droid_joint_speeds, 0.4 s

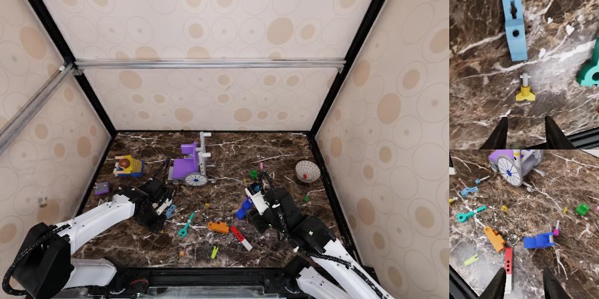R joints 37 42 44 -47 -1 -1, 191 -162 198, 56 43 -71, 61 -79 0, 41. L joints -30 79 46 -57 1 -3, 182 201 60, 1 -3 -100, -44 -90 2, 40. Camera -109 -58 888, 64 -1 -77, 0 -100 1

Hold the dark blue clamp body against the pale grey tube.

[0.00, 0.00, 0.00, 0.00, 0.00, 0.00, 0.58, -0.02, 0.09, -0.12, 0.19, -0.01, -0.01, 0.58]
